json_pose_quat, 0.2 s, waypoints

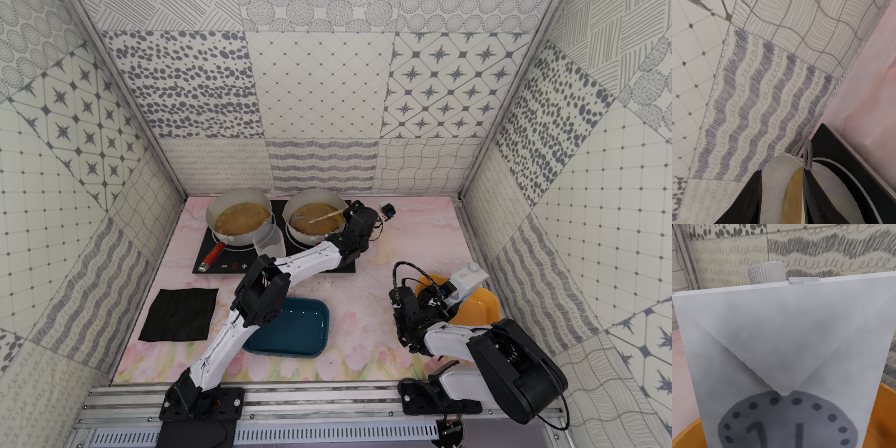R 237 -370 118, 53 -84 -9, -85 -53 0, 50. L 524 -117 178, 97 -8 -23, -24 -41 -88, 31. Camera -127 -21 890, 63 -2 -78, -2 -100 1
{"right": {"position": [0.237, -0.370, 0.118], "rotation": [0.325, 0.646, -0.357, 0.591], "gripper": 0.050}, "left": {"position": [0.524, -0.117, 0.178], "rotation": [0.310, -0.644, 0.445, -0.539], "gripper": 0.031}}

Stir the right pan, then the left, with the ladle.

{"right": {"position": [0.238, -0.369, 0.117], "rotation": [0.325, 0.649, -0.354, 0.590], "gripper": 0.065}, "left": {"gripper": 0.030}}
